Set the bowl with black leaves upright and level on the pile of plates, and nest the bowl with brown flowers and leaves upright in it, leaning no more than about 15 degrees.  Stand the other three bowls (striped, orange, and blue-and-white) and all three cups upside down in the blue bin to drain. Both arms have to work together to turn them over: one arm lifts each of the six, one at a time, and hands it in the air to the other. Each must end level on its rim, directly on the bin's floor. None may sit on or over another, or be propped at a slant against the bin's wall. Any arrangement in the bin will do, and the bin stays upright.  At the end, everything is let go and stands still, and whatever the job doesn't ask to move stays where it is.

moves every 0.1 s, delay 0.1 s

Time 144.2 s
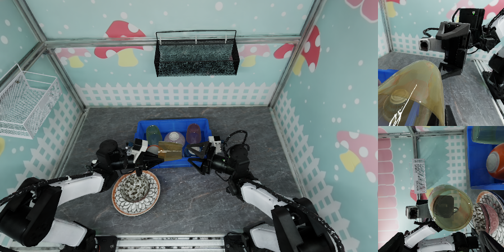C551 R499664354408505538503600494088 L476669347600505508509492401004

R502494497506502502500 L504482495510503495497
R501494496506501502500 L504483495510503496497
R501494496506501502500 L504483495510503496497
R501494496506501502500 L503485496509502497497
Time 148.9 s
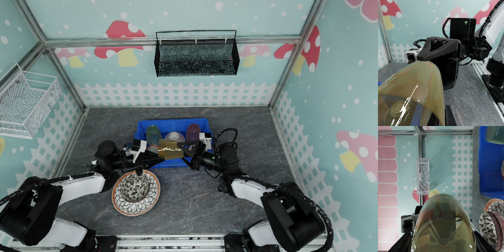C551 R491663357408501539500600499063 L477664346600499506506501400004

R500499499500500500460
R500499500500500500460
R500499500500500500460
hold
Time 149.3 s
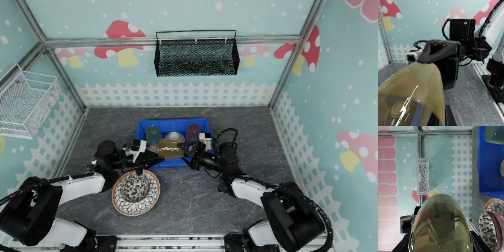C551 R491663357408501539500600498063 L477664346600499506506501400004

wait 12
L500502500499500500525
L500502500500500500525
L500502500500500500518
hold
hold
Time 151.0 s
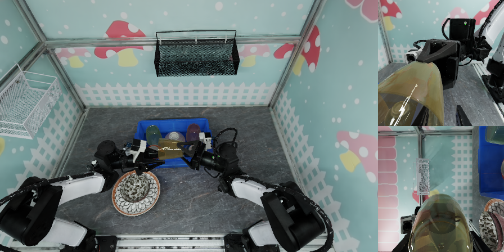C551 R490662357408501539500600499063 L477664346600499506506501400028

hold
R508502500500500499490 L499501500
R515503501501500498490 L498501500
R518505504503498491490 L495501499
R516509506505495484490 L492501498
R506511506506492479490 L489501497
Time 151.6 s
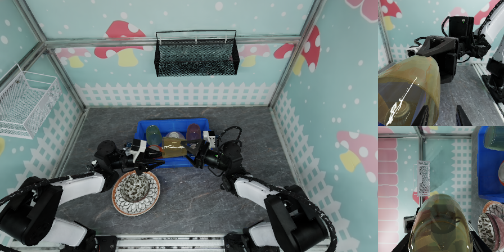C551 R495661359408504540505600501063 L476665346600500506506500400028

R499513506507490476490 L488500497
R495519504506490474490 L488498495
R495524503505490473490 L488496494
R495527504505490472490 L488494493
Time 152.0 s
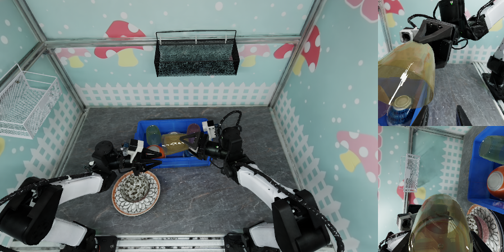C551 R494657363408519535525596514063 L473666346600500507507499400028

R495530504504490472490 L488493492
R495532504503491471490 L488493491
R494531502503491471490 L488494491
R494529502504491471490 L488495490
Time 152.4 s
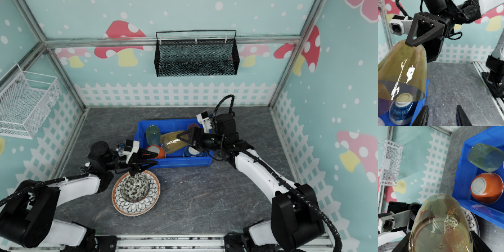C551 R492658367412538530545586525063 L469666346600500507507499400028

R496528502504491471490 L489495490
R497528503504492471490 L489495490
R497527503504492471490 L489495490
R496527503504492471490 L489496490
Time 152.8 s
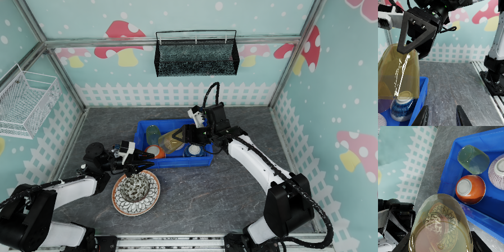C551 R489659370422555528562569536063 L466665344600500507507500400028

R497525504504492471490 L489497489
R497524505503492470490 L489497489
R498523505503492470490 L489497489501502500500
R499523505503493470490 L490496489
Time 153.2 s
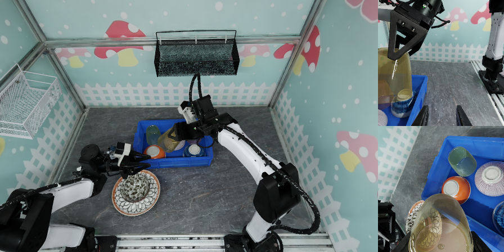C551 R485659374435570529574549546063 L463665343600499507507500400028

R500524504503493470490 L490497489
R501524504503493469490 L490500488
R501523505503493469490 L490501489
R502526504503494470490 L491501489
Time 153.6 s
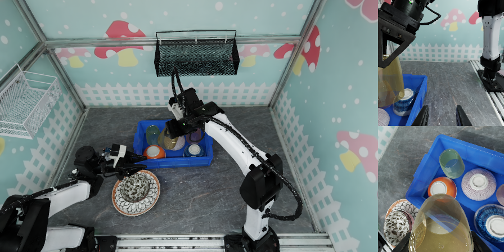C551 R481659377452581532580526555063 L460665341600499507507502400028

R504528502502494473490 L492500490
R506529500500495476490 L494500491
R507528499498497481490 L495500492
R507527499498498486490 L497500493
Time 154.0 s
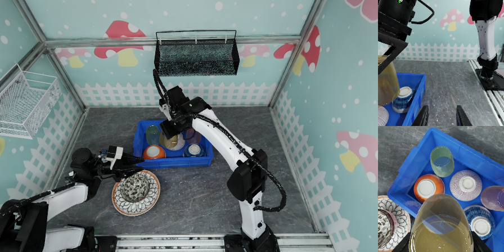C551 R479662379466587535580508560063 L458665339600499506506502400028

R506527497497498488490 L497500494
R504527497497498490490 L497501495
R502527496496498491490 L497500496
R501527496495498492490 L498500496
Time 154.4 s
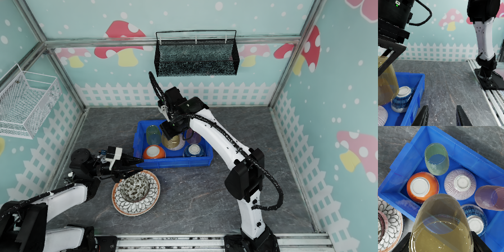C551 R480663380470588537579502561063 L457665339600499506506501400028

R501527496495499493490 L499500496
R502526496495499493490 L499500496
R502524495495499494490 L499500496
R502524495495499494490 L499499497
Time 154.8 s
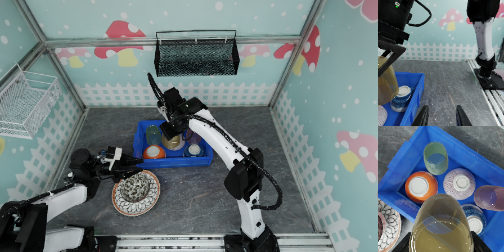C551 R480664380471588537579501561063 L457665338600499505505501400028

R501524495495499494490 L499499498
R501520496496499495490
R501514497497499496490
R502507497498500498490
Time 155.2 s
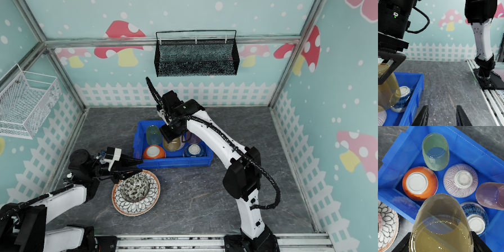C551 R480670379474591533579500562063 L457665338600499505505501400028

R502501498
R502500498
R501499499
R501498499
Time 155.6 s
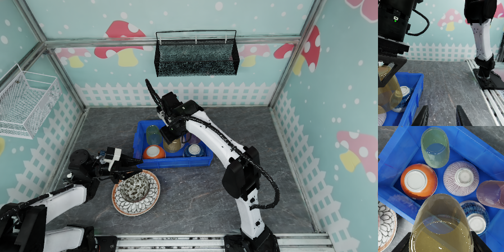C551 R480670379475591532579500562063 L457665338600499505505501400028

R501498499
R500498500
R500497500
R500497500
R500498500
R500498500
R499500502
R497501504502500501490
R497509505
R496517506
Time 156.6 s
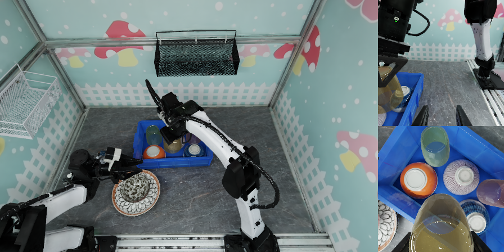C551 R481672378475592532579500562063 L457665338600499505505501400028

R496522507
R495519508504500502490
R494517509505500503490
R494515509506500504490
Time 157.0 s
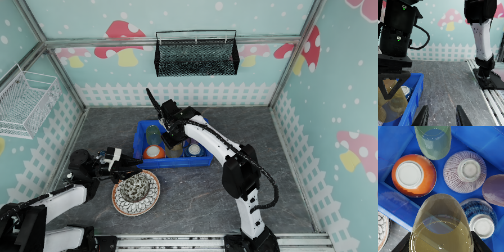C551 R481683378478593529579499562063 L457665338600499505505501400028

R494513508506500505490
R494511508506500505490
R494508507506500505490
R495506506506500505490
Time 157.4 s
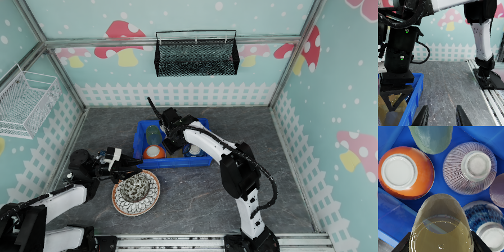C551 R481693378479593529579499562063 L457665338600499505505501400028

R495501506506500505490
R495498505505500505490
R496496504505500505490
R496496503504500504490
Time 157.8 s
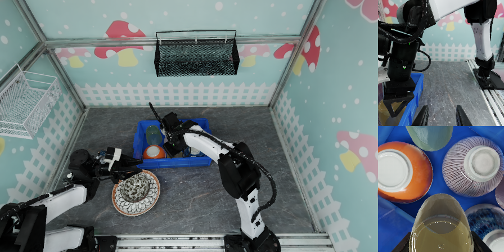C551 R481697378478593530579498562063 L457665338600499505505501400028

R497496502504500504490
R497496502503500503490
R498497501503500503490
R499498501502500503490
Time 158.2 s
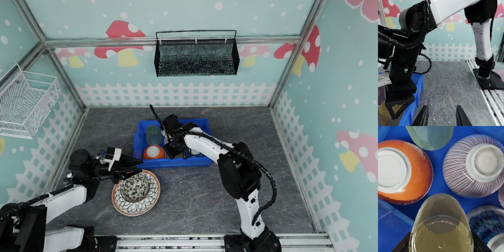C551 R481699378478593531579499562063 L457665338600499505505501400028

R499499500502500502490
R499498500
hold
hold
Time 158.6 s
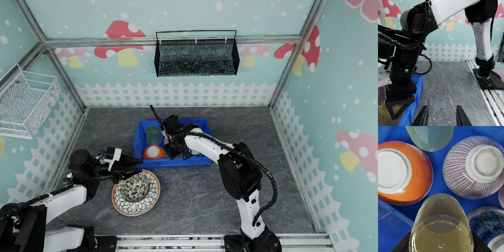C551 R481699378477592531579499562063 L457665338600499505505501400028

hold
R499498500
hold
hold
R499498499
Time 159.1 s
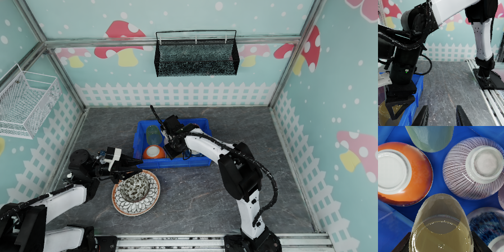C551 R481699378476592532579499562063 L457665338600499505505501400028

hold
hold
hold
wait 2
R500499500500500501514
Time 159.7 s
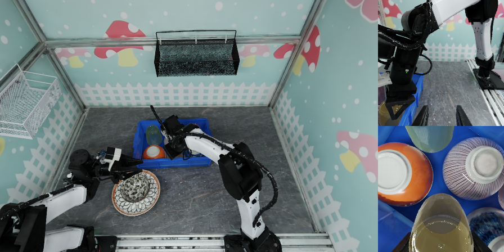C551 R481699378476592532579499562063 L457665338600499505505501400028

R500499500500500501514
R500499500500500500513
hold
R500502500
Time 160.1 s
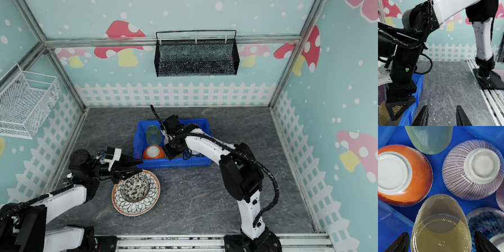C551 R481698378476591533579498562076 L457665338600499505505501400028

R501502500
R501496500
R501489500
R503472497
R505456494
R509443489
R514437484
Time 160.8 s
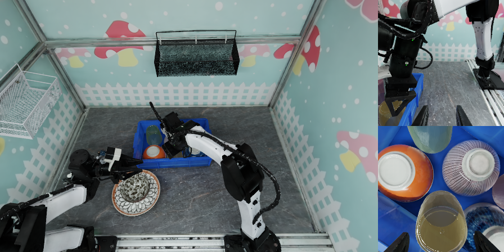C551 R482690377477592532579498562076 L457665338600499505505501400028

R517439480
R518445478
R516460482
R514473485
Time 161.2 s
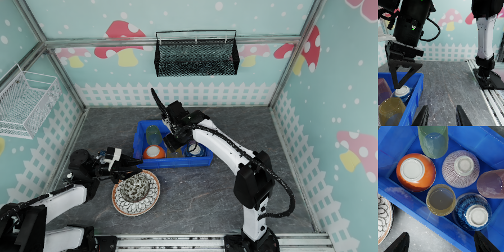C551 R486671372475590534579499561076 L457665338600499505505501400028

R509486490
R505494495
R502495498
R501494501
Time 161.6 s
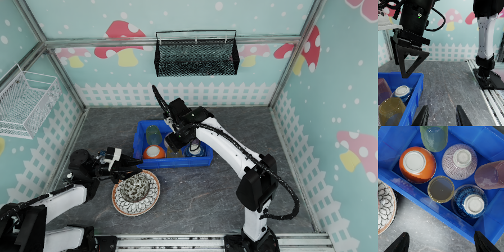C551 R488669369477592532579499562076 L457665338600499505505501400028

R500493502
R499493502
R499493502
R500496502
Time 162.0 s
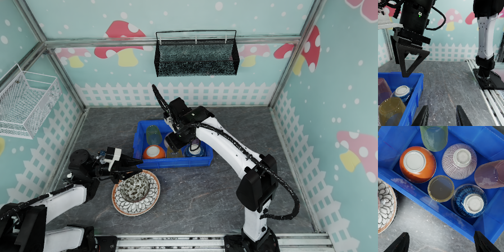C551 R488668369476592532579499562076 L457665338600499505505501400028

hold
hold
hold
hold
